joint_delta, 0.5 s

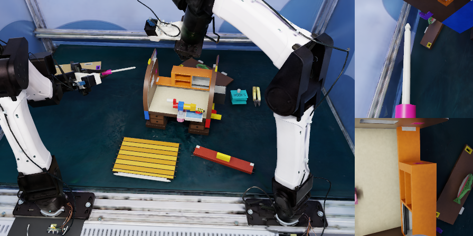R joints 42 109 123 -76 9 -43, 340 -30 263, 42 17 -89, 91 -15 40, 23. L joints 14 106 41 48 68 77, 408 244 129, 57 -81 -12, -46 -19 -87, 13. Camera -296 -34 686, 67 3 -74, 4 -100 0

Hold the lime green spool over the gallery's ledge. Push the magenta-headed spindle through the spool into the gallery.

R547554460637550505477 L472566536636537551487
